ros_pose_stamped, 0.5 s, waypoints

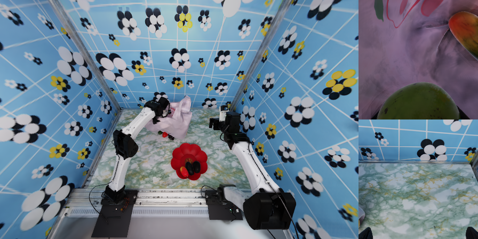R 396 -304 254, 86 1 -50, 1 -100 0, 92. L 495 141 168, 47 35 -81, -76 -31 -57, 66. Camera -47 -53 799, 64 0 -77, 0 -100 0
right_pose: {position: {x: 0.3964, y: -0.3040, z: 0.2541}, orientation: {x: -0.867, y: -0.004, z: -0.499, w: 0.002}}
right_gripper: {position: 0.0922}
left_pose: {position: {x: 0.4954, y: 0.1414, z: 0.1675}, orientation: {x: -0.801, y: 0.514, z: -0.111, w: 0.287}}
left_gripper: {position: 0.0661}

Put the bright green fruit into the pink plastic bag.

right_pose: {position: {x: 0.3962, y: -0.3042, z: 0.2541}, orientation: {x: -0.867, y: -0.004, z: -0.499, w: 0.002}}
left_pose: {position: {x: 0.5011, y: 0.1597, z: 0.0700}, orientation: {x: -0.788, y: 0.530, z: -0.034, w: 0.311}}
left_gripper: {position: 0.0267}
